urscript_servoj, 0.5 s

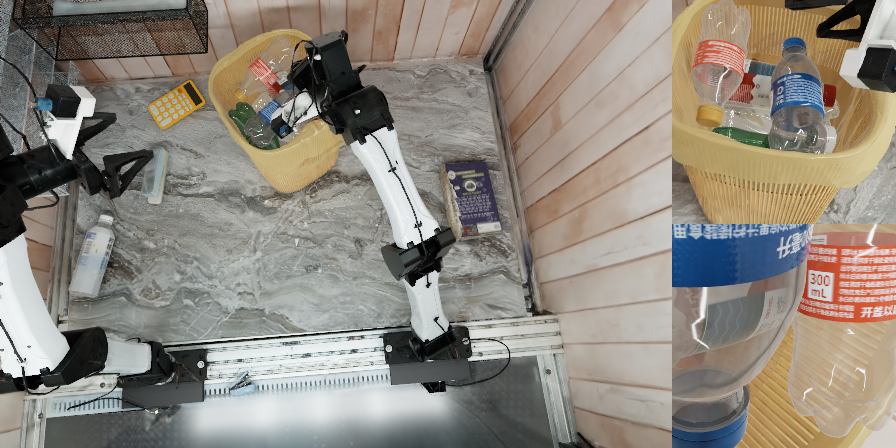R joints 23 125 146 -61 -2 -111, 516 -78 326, 68 34 -65, 41 55 72, 58. L joints 3 95 132 -78 48 26, 348 197 463, 55 -71 -44, -76 -65 10, 91. Camera 21 -95 1075, 26 -2 -97, -8 -100 0
servoj([0.4100, 2.1768, 2.5451, -1.0677, -0.0431, -1.9292]) # right
rq_move(99) # right
servoj([0.0470, 1.6523, 2.3039, -1.3633, 0.8384, 0.4544]) # left
rq_move(10) # left

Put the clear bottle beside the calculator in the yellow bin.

servoj([0.3607, 2.0379, 2.4569, -1.1329, -0.2084, -1.6042]) # right
rq_move(40) # right
servoj([0.1927, 1.4566, 1.9441, -1.3584, 0.7434, 0.6030]) # left
rq_move(9) # left
